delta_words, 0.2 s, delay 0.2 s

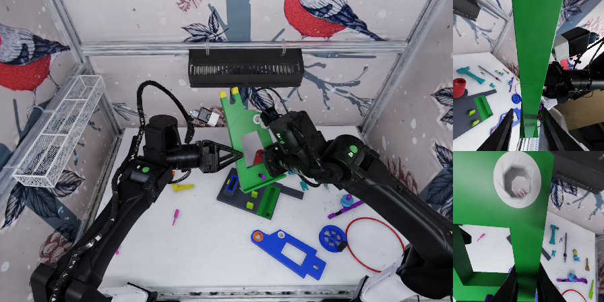R 111 512 433, -27 66 71, 89 -12 45, 23. L 17 496 413, 96 17 22, 28 -63 -73, 42. Camera 876, 0 76 65, 100 0 0

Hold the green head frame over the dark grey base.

R tipaway 0 close 23 L right 9 up 5 away 6 tipaway 1 ccw 1 tipright 1 close 42
